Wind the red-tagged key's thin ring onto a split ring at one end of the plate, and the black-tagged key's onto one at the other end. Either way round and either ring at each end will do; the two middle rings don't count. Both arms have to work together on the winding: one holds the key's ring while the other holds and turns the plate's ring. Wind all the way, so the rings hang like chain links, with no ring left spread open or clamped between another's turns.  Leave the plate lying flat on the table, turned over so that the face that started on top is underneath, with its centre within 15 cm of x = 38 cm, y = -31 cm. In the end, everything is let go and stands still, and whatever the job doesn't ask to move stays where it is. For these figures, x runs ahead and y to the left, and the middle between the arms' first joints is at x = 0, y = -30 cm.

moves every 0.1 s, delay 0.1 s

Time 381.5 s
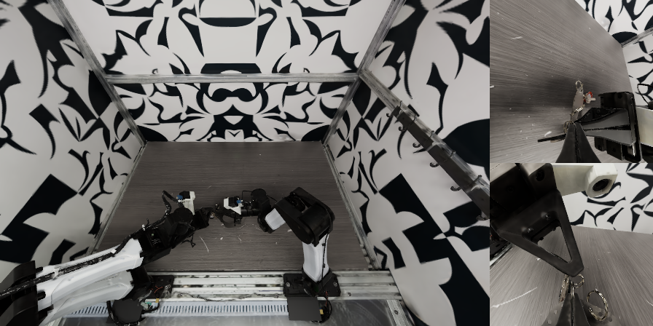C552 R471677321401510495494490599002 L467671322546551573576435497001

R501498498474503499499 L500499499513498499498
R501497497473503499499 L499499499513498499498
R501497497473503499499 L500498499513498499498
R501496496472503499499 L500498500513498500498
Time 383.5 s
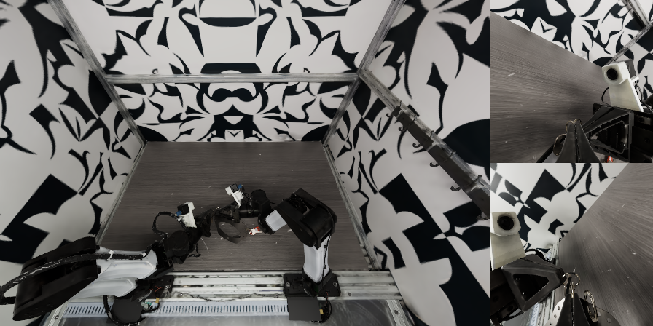C552 R471676320401511496506575566002 L467671321542517589578443474001

R500494498
R500497498 L499503499
L499504499
L499505499
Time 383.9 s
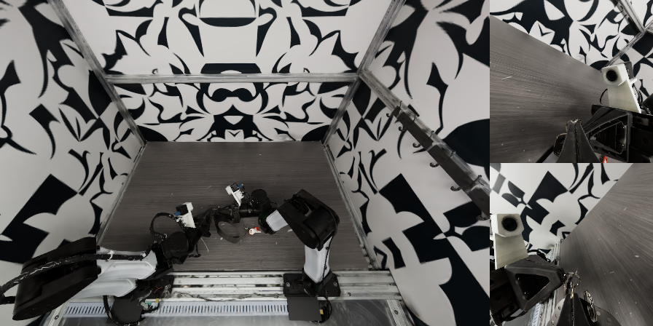C552 R471675319401510496505574567002 L467670321542514589577442473001

L499504500
L499504500
L499504500
L499504500
L499504500
L499504500
L500504500
L499503500
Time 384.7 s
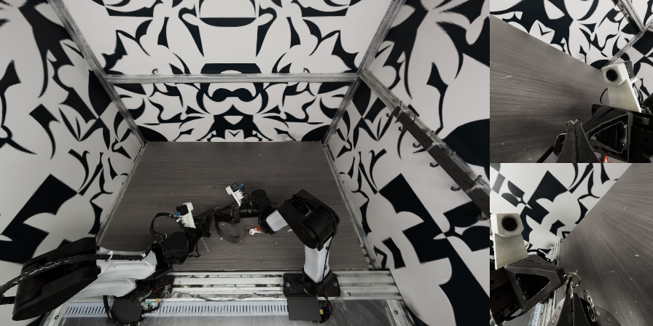C552 R471675319401511496505574567002 L467670321543515589577442473001

L499503500
L499502500
R500498500 L499502500
R500498500 L499502500
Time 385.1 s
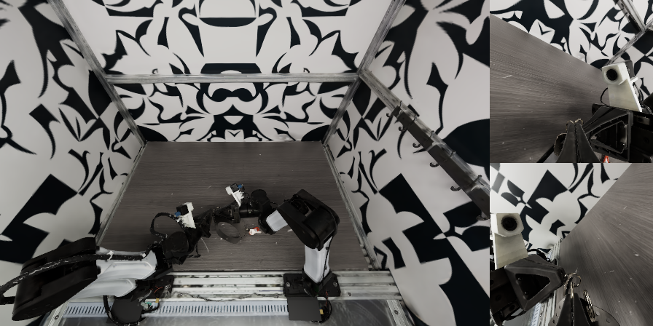C552 R471675319401511496505574567002 L467670321543515589577442473001

R500498500 L499502500
L499502499500500500516
R500498500 L499502499500500500516
R500498501 L498500497500500500512
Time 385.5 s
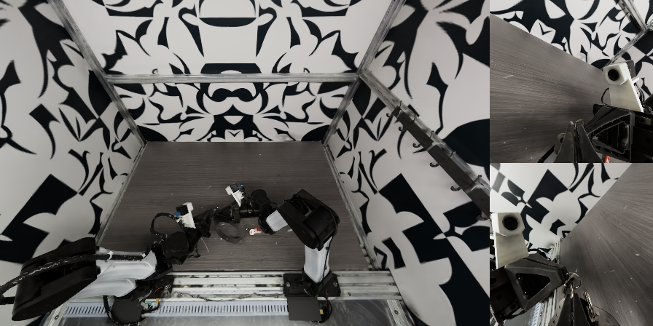C552 R471675318401510495504574567002 L466672321541516590578443474010

R499501505 L503490494501502497500
R499501506514502501499 L503488491501503497500
R499501507528501502499 L501488489501503497500
R499502507539500502499 L501488488501503496500
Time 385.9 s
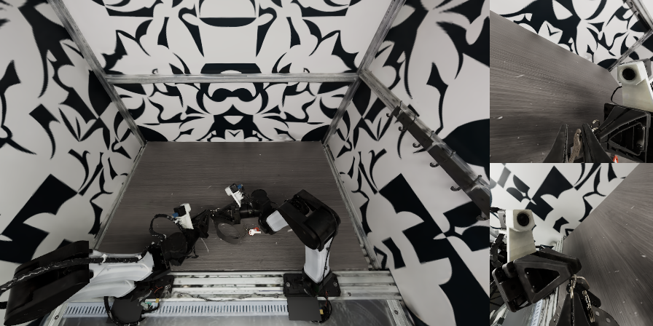C552 R471674317401509492501570572002 L463672320538518591580445477016

R499504506544500501499 L503488487501504496500
R499506506547500501499 L504486487502504495500
R500506506548500501499 L504485487502504494500
R500506506535501500499 L506487491502504494500
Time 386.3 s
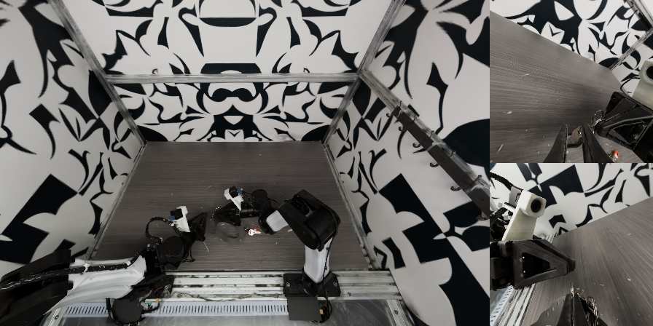C552 R471673318401508493496534594002 L461671317538519591581447477016

R500507506521502499499 L508487494501504494500
R500507506509503498499 L510488496501504494500
R500507506503503498499 L511487496502505493500
R500507506500504498499 L512484496502505492500
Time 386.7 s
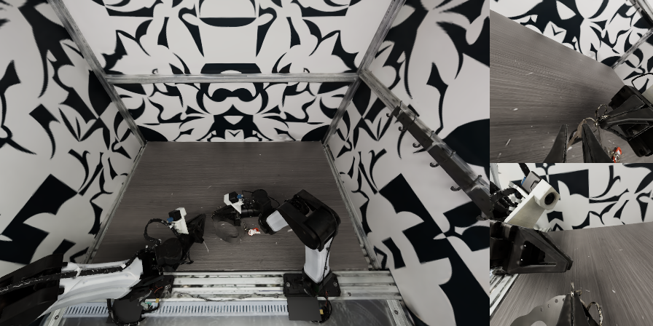C552 R471673318401508493493509599002 L460672316537520591583448478016

R500508506498504498499 L512484496502505491500
R500508506498504498499 L511484497502505492500
R500507505497503498499 L510486498502504493500
R500507503497502498499 L508489499502503495500
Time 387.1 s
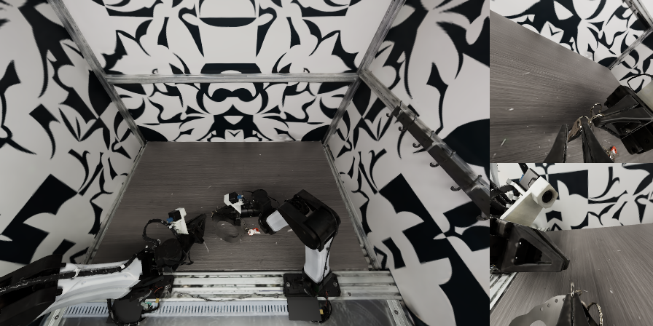C552 R471673318401508494495507600002 L461671315539518590581446476016

R500507502497501498499 L506491500501502496500
R500506501497501498499 L504494501
R500506500 L502496501
R500505500 L500498501
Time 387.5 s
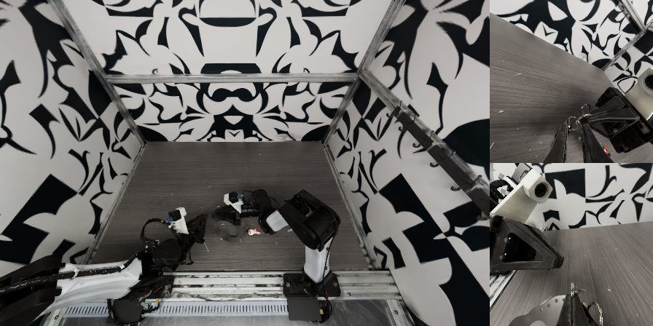C552 R471673319400509496496508600002 L463668315542516589578443474016

R500504499
R500503499
R500502499
hold
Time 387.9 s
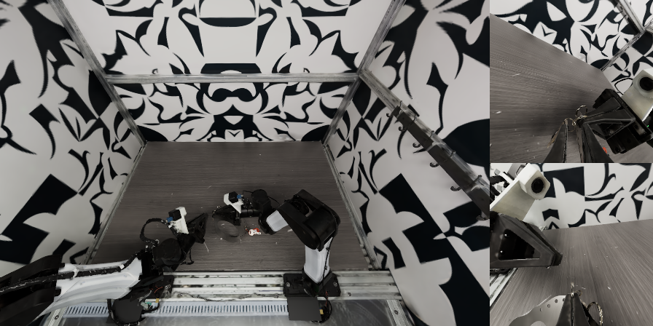C552 R471674319401510496497509600002 L463668315542515589577442474016

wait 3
R494503520502504492499 L493503499501505511500
R488505540504508485499 L485503498501511520500
R484505557506511478499 L479505497502516529500
R484503563508513475499 L480514494500520537500
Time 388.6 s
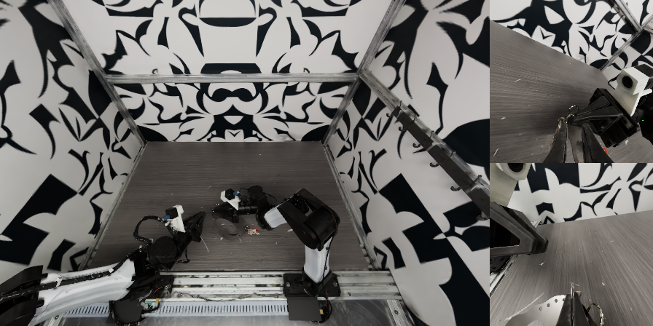C552 R468676325402518499501510599002 L459664316544514589578446470016

R490509559505514473499 L485527490497523544500
R494516555502514471499 L487535487495525547500
R499526550497514470499 L486534484495527545500
R502535546494514469499 L485529483495528543500
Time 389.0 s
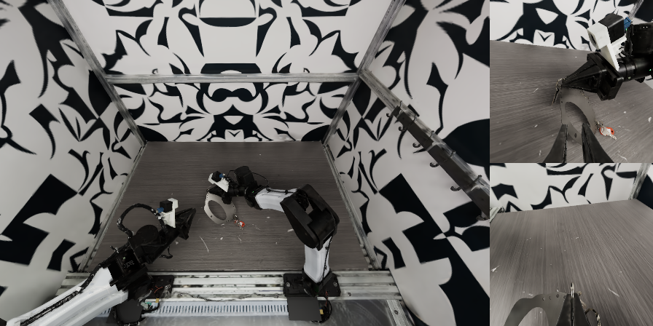C552 R461674345409538515516500599002 L451663317548527583587474458016

R511538534491513468499 L493523484496523531500
R517536524491510468499 L501518484497518520500
R526532510490507468499 L506517486497513511500
R531531501490504468499 L504512491498508506500
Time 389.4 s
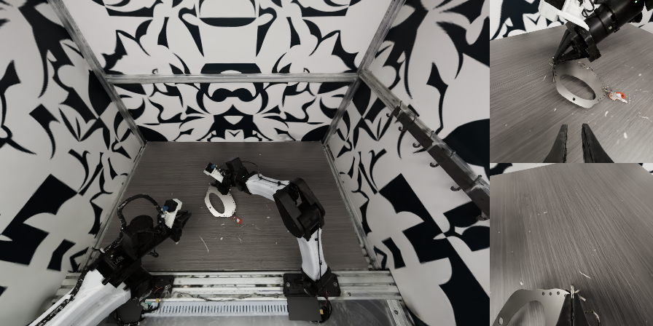C552 R462683358426563523529501596002 L447667314551544574583497445016

R533530494490502470499 L503506495499505503500
R532530491490501472499 L503504497500503502500
R528528491491500478499 L502503499
R527532488491499481499 L501502500
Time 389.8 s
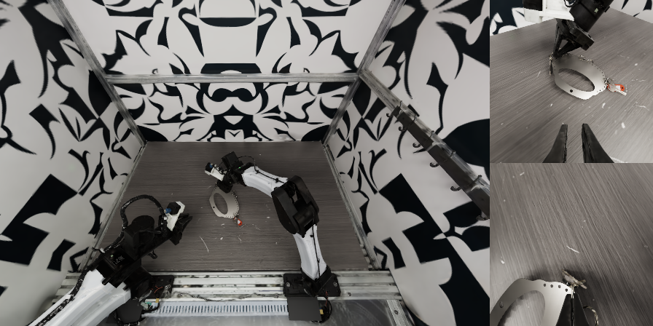C552 R468688360444580521534498594002 L448669313553546571580499440016

R525533488492499484499 L500502500
R521524492494499487499
R513510497498498492499
R507503499499498496499
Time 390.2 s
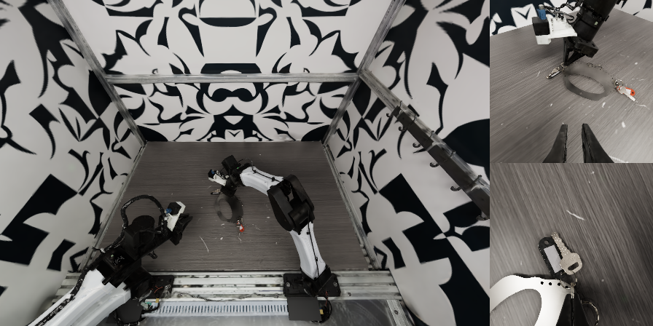C552 R475698357458590514534501594002 L448669313553547571580499440016

R502498500
R501498501
R501498501
R501498501
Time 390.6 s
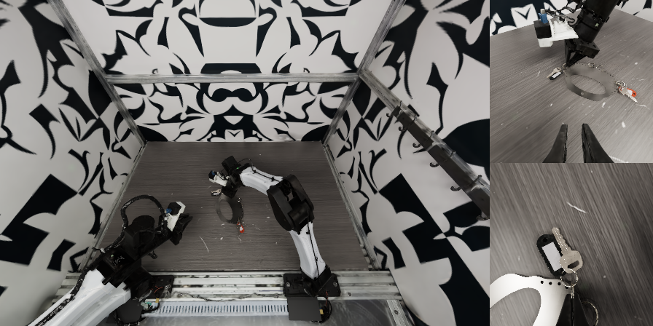C552 R476698356459590514533501594002 L448669313553547571580499440016

R501498501
hold
hold
hold
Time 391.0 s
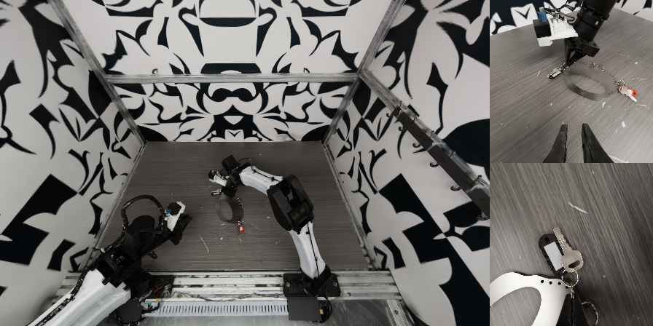C552 R476698356460591513532500595002 L448670313553547571580499440016

hold
hold
hold
hold
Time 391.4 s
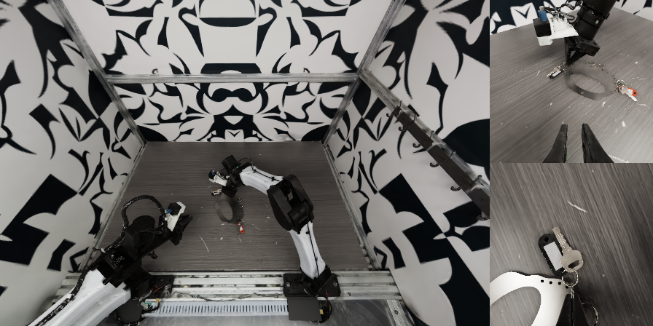C552 R476698356460591513532500595002 L448670313553547570580499440016

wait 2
R499501500500500500514
R499502500500500500513
R501496499500500500509
R503490498
R504485497
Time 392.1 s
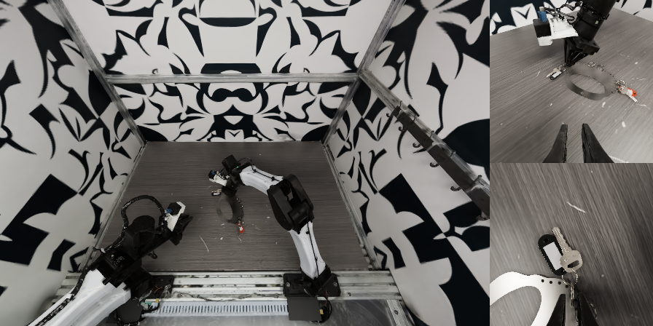C552 R476698356460591513532500595013 L448670313553547571580499440016

R506480497
R506473497
R506465497
R506451497502500502500
